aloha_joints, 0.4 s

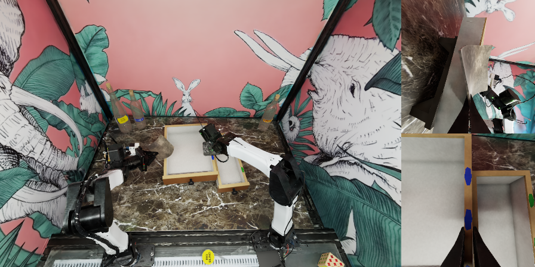R joints 36 110 90 -43 17 30, 412 -72 127, 52 1 -85, 1 -100 0, 12. L joints 8 97 45 19 60 -67, 396 207 136, 52 -81 -27, 24 -17 96, 0. Camera -96 69 869, 64 -10 -77, -10 -99 5
[0.148, 1.693, 0.780, 0.331, 1.040, -1.168, 0.00, 0.628, 1.928, 1.576, -0.749, 0.291, 0.522, 0.13]

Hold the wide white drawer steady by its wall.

[0.187, 1.420, 0.512, 0.221, 1.096, -1.103, 0.00, 0.628, 1.928, 1.576, -0.749, 0.291, 0.522, 0.06]
